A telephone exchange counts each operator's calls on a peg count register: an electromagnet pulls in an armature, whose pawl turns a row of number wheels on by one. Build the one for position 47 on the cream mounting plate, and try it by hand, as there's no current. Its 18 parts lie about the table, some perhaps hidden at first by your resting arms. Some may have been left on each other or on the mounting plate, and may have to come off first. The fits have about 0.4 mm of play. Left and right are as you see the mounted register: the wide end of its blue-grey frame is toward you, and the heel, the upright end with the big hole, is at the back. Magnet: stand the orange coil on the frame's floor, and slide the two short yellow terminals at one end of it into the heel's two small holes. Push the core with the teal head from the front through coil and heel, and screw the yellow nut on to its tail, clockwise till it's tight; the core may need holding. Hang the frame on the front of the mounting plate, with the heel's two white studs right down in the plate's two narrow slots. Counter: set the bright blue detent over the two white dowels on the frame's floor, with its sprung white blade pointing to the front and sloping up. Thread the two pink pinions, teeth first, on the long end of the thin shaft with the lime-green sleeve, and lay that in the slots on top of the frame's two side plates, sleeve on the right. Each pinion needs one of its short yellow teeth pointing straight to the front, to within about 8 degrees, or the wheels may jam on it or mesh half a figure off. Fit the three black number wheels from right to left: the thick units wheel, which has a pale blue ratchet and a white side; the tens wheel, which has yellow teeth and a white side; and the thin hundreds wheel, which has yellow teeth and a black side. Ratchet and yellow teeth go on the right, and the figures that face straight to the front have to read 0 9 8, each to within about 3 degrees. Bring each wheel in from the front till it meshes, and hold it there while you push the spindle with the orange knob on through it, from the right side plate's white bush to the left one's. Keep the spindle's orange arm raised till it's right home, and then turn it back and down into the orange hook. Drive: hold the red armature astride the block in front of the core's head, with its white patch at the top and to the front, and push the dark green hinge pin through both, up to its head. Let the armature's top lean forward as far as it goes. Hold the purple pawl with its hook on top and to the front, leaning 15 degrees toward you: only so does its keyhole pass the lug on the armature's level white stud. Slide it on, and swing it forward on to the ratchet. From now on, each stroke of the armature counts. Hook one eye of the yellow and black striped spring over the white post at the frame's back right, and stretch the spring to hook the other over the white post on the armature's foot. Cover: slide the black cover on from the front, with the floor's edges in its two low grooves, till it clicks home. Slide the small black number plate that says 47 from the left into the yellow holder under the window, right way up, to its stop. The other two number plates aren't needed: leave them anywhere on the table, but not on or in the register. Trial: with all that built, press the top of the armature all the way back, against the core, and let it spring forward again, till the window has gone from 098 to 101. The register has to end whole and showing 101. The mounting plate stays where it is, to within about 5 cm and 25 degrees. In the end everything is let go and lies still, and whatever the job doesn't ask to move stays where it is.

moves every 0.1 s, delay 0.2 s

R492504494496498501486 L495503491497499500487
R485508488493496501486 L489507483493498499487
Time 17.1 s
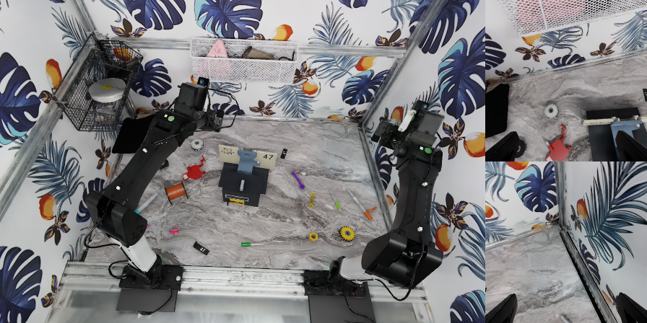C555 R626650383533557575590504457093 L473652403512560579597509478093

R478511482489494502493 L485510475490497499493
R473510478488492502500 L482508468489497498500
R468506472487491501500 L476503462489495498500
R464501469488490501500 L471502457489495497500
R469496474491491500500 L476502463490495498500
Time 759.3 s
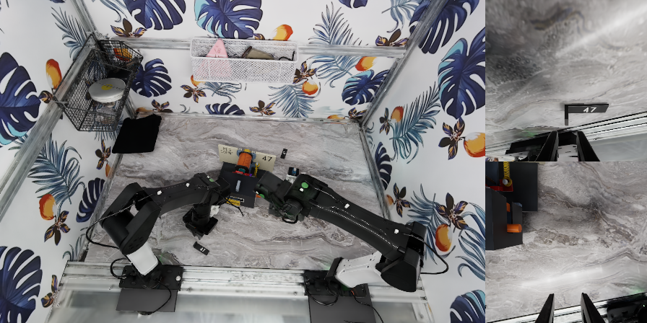C555 R539686334508593535597501477025 L465722321483593469587499450018

L498498496
L499499497
hold
hold
L499502499
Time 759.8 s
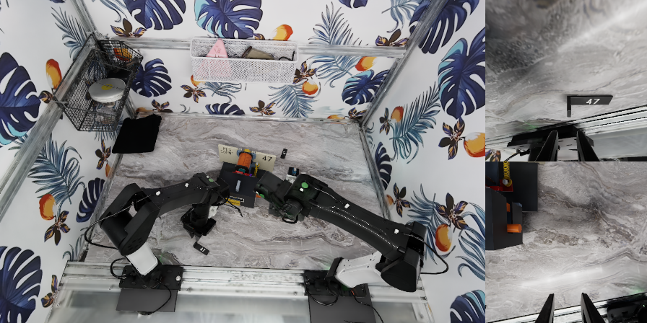C555 R539686334508593535597501477025 L464720320481593468587500450018

L500502499
hold
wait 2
L503509500501500499500
L504516500501500498500
L505516501
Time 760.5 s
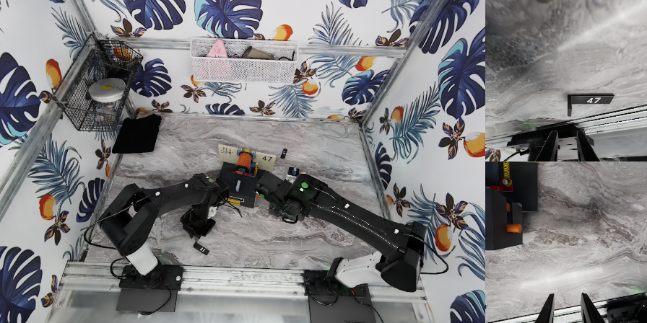C555 R539686334508593535597501477025 L464721319481593467587500450018

L504517501
L504516500
L502515499
L502513499
L503513499
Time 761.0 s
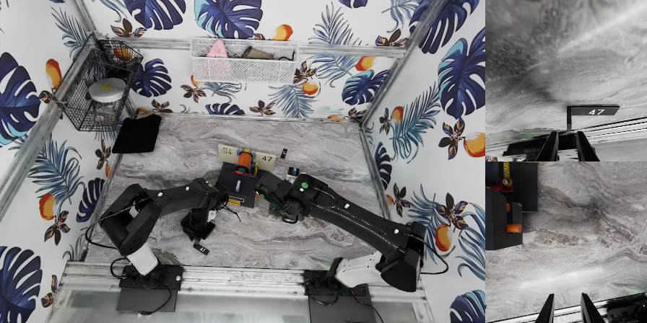C555 R539686334508593535597501477025 L463726318481593468586500450018

L502511499
L502511498499501499500
L501511498
L501511498
L502508499
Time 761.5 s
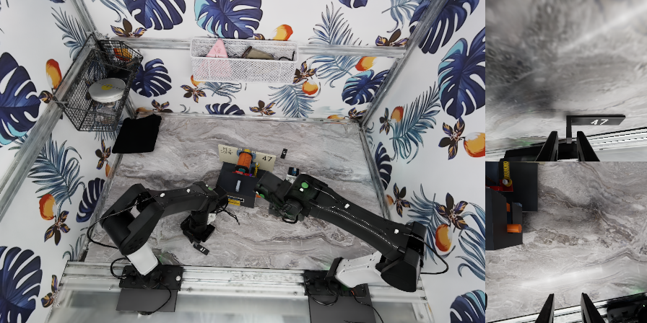C555 R539686334508593535597501477025 L463729317482593469586500450018

L503506500
L503504500
L502504499
L502504499498500500495
L502503499498500500495
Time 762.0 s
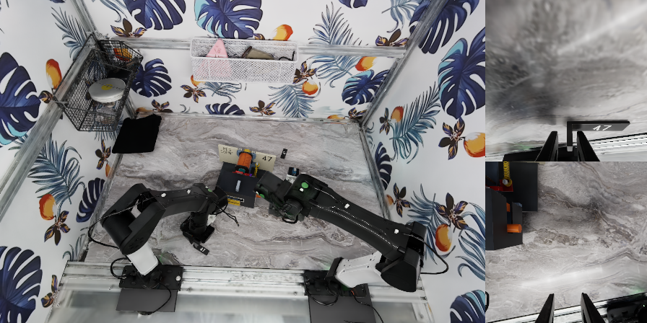C555 R539686334508593535597501477025 L463730317482593469586500450018

L502502499499500500494
L502500500500501499495
L502499501500500499495
L501499501500500500495
L500499501500500500495
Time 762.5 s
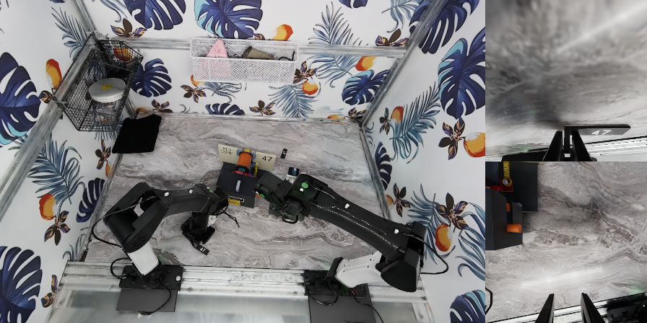C555 R539686334508593535597501477025 L463731316482593467586499450006

hold
hold
hold
L500499501500500500507
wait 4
L498492498
L497485497499500502500
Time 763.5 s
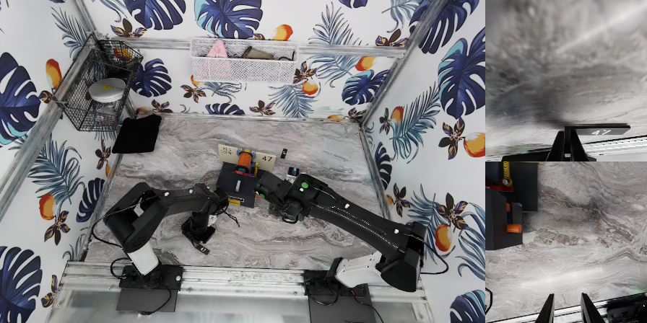C555 R539686334508593535597501477025 L463731317482593468586499449005

L498479498
L500476500501500500500
L499482500
L497489498
L496494497
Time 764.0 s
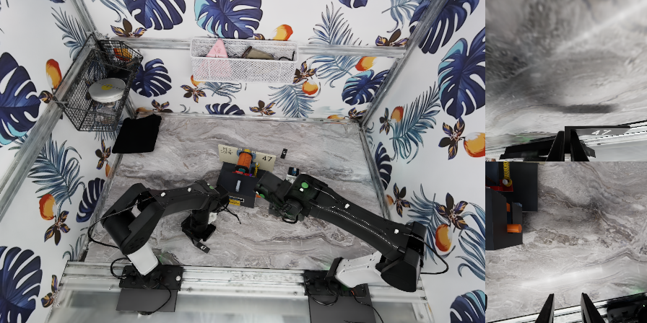C555 R539686334508593535597501477025 L464725317482593468586499449005

L497496498
L498497499
L499497500
L499497500
L499498500
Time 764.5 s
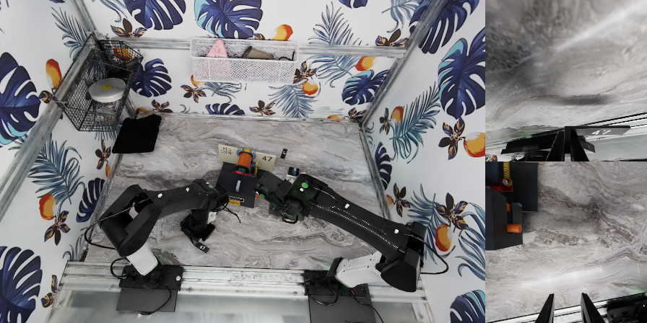C555 R539686334508593535597501477025 L463724317481593467586499449005

hold
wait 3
L501501504504499499500
L502501509508498498500
L504501513512498496500
L504503515514497496500
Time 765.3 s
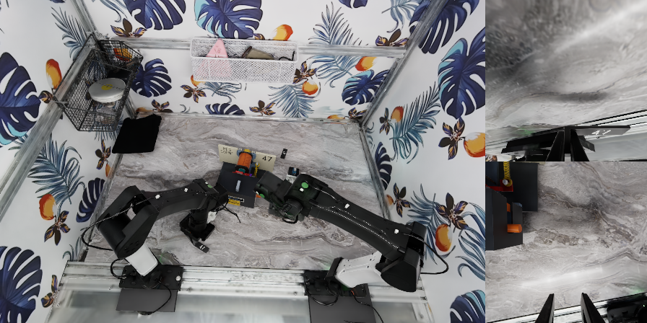C555 R539686334508593535597501477025 L464723317483594469586499450005

L505504517517497495500
L506503520520496494500
L507502522522496493500
L509501524524496492500
L509501525524496492500
